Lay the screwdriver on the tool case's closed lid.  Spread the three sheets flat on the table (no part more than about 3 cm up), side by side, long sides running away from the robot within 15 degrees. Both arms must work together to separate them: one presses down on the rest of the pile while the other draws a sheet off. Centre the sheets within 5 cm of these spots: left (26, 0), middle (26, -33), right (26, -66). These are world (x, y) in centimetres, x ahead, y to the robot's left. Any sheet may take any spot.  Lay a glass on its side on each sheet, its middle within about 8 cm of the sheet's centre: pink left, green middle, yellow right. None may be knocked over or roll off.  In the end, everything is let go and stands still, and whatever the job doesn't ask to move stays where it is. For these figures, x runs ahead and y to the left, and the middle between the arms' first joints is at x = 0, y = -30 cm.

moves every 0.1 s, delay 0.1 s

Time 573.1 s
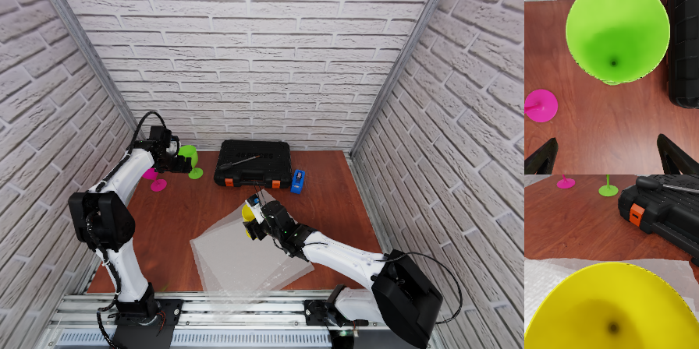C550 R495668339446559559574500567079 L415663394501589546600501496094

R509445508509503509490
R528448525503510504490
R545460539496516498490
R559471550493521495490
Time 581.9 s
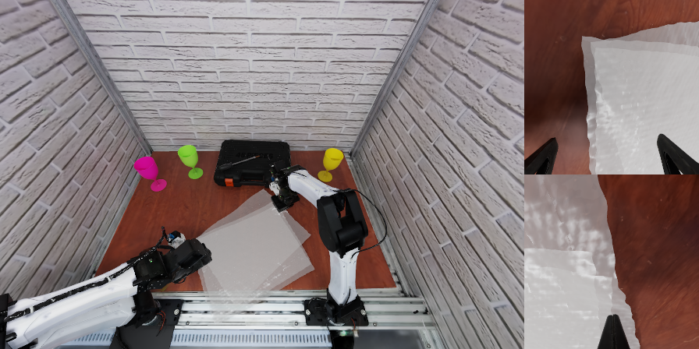C550 R528692358498600503589500546000 L447690307508593536587476543094

R499517498496500499500 L512516506491500513500
R498513499497500499500 L509513506495500508500
R498510500 L503511502497500505500
R498510501498500499500 L502511501498499504500
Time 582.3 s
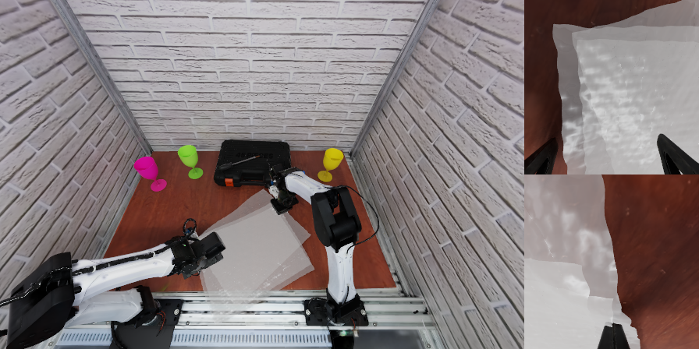C550 R528698358500600499589501546000 L450696308495596528589491544094

R498509500 L500509500498499504500
R498511500498500499500 L499508499497499504500
R498511499 L498508498497499504500
R498510499 L497507497498499503500
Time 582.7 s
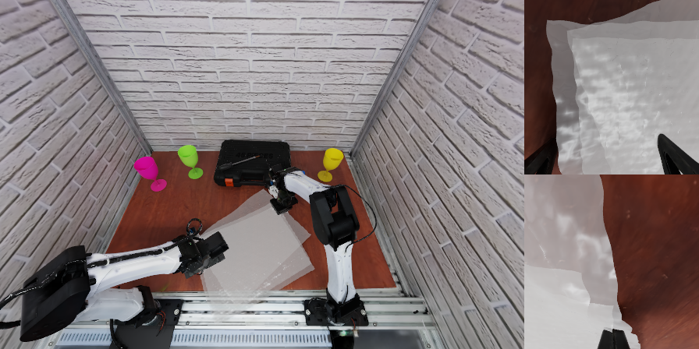C550 R528698358501600497589501546000 L451697309493596527590495544094

R498510499 L497507497498499502500
R499510499 L497508497
R499510499 L497507497
R499510499 L497507497
R499509499 L497507497
R499509500 L497507497
R500508500 L497507497
R500508500 L497507497
R500508500 L497507497
R500508500 L497507497
R500508500 L497507497
R500508500 L497507497
R500508500 L497508496
R500508500 L497507497
R500508500 L497507497
R500508500 L497507497
R499507500 L500508498499499501488
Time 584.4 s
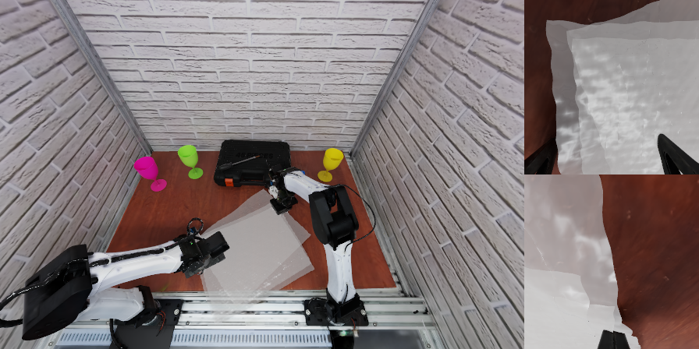C550 R528698358501600497589501546000 L451697309492596527590495544094

R499507500 L503508500500499499488
R500507500 L503508500500499499482
R500508500 L502508499499499500487
R500508500 L504509500499499499480
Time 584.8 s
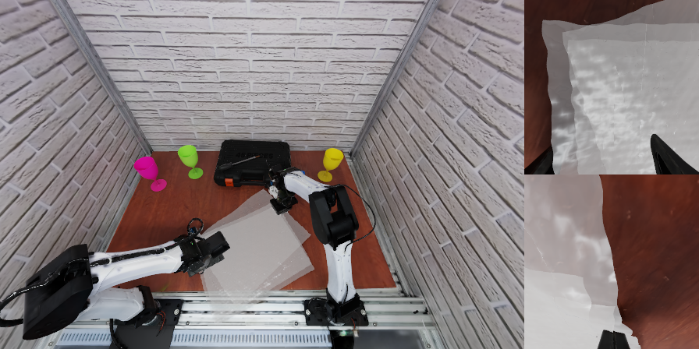C550 R528698358501600497589501546000 L451697310493596528589494545074

R500507500 L507510500499500497487
R500507500 L502510497497500501491
R500507500 L494509491493500507500
R500508500 L492507490491500510500
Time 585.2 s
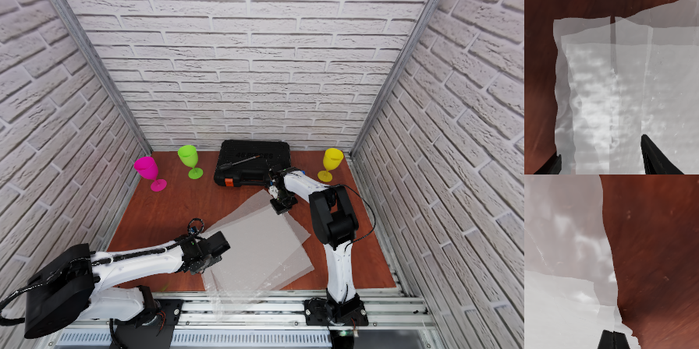C550 R528698358501600497589501546000 L452698310492596528589494545062

R500508500 L490506489490499513500
R500508500 L489505489489499515495
R499508499 L488504488489499517495
R499507499 L487504488488499518494
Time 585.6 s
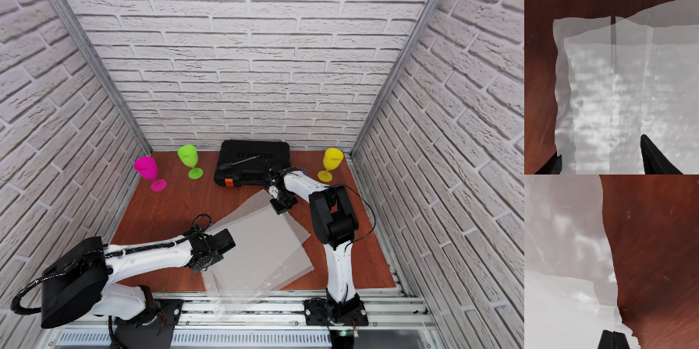C550 R528698358501600497589501546000 L452697310482596523589506545060

R500507500 L487503487488499518505
R500507500 L486502487487499520490
R500507500 L485501486486499522504
R500507500 L485501486485498523490
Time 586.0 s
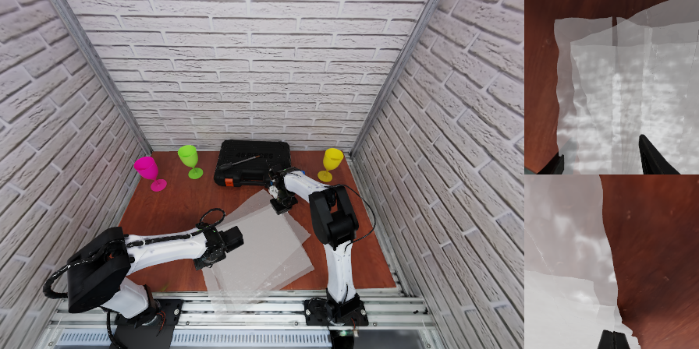C550 R528698358501600497589501546000 L452695310467593516587523543056

R500507500 L486502487485498524494
R500507500 L486501487485498524493
R500508499 L486502487485497524494
R500508500 L492507490490497515492
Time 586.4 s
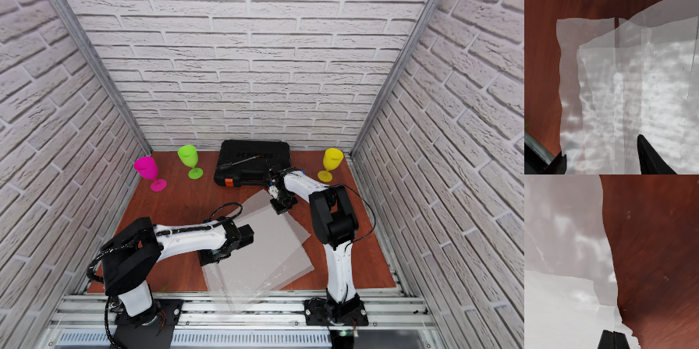C550 R528698358501600497589501546000 L453693311453588509582541540055

R500507500 L498513494494497506492
R500507500 L495512492496497502514
R499507500 L492511490497497502505
R500508499 L498514493501498493507
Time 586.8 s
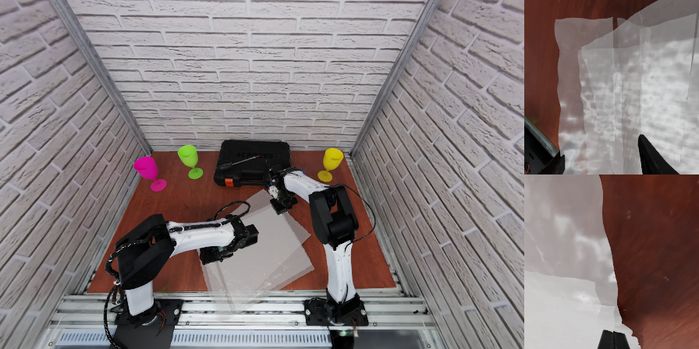C550 R528698358501600497589501546000 L453693311447585507580547538063

R500507500 L504516496506498484500
R500507500 L502516496509498478500
R500507500 L503515496510498474500
R500507500 L504514496510499473500
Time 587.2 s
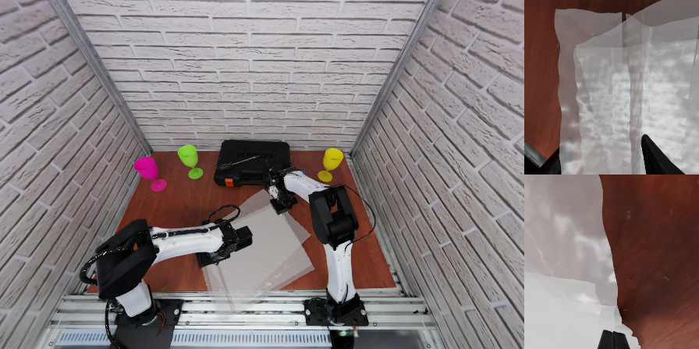C550 R528698358501600497589501546000 L452695310464592516587527542063

R500507500 L504512496509499473500
R499507499 L504506496508500474500
R499508499 L504500495507501476500
R500507499 L507494498508502475494
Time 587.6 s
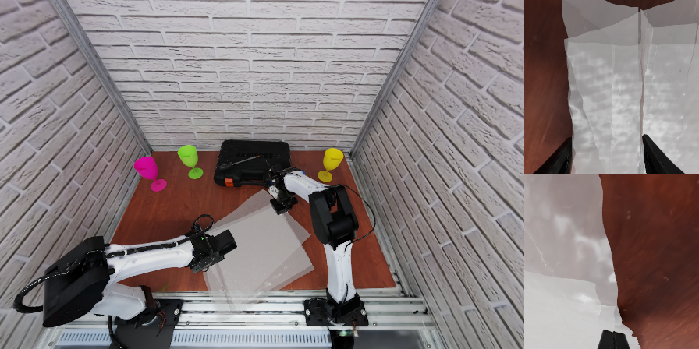C550 R528698358501600497589501546000 L452696310489595528590498544063

R500507500 L511490501510503473494
R500507500 L511490503510502473490
R500507500 L511492503510502475494
R500507500 L502499499504501488480
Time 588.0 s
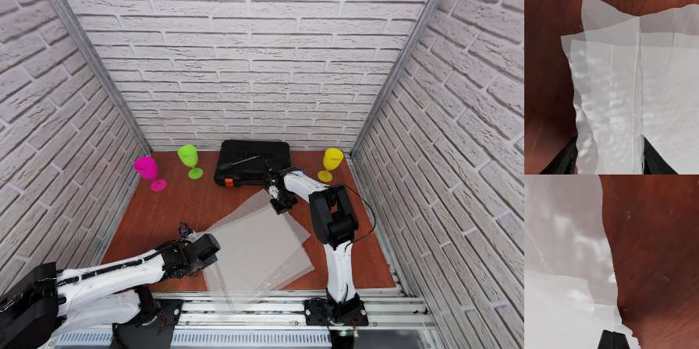C550 R528698358501600497589501546000 L451694310512592538586472542053

R500507500 L496504496498499500483
R500507500 L499504498496499505475
R500507499 L500504498495499506483
R500507500 L491506493491499513469
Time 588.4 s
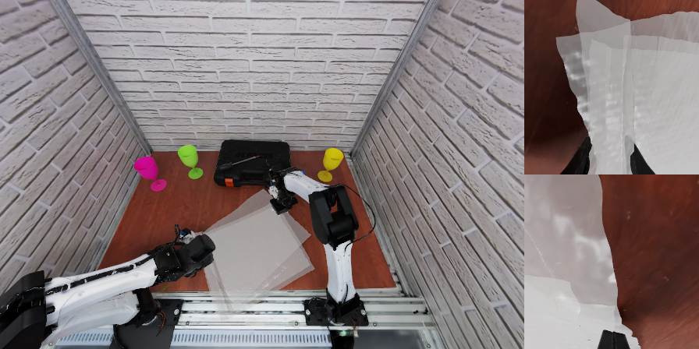C550 R528698358501600497589501546000 L452694311514591539585469542026

R499507499 L483505489489498518479
R500507499 L486503490489499518493
R500508499 L489502492492499515500
R500507500 L494501495495500509500
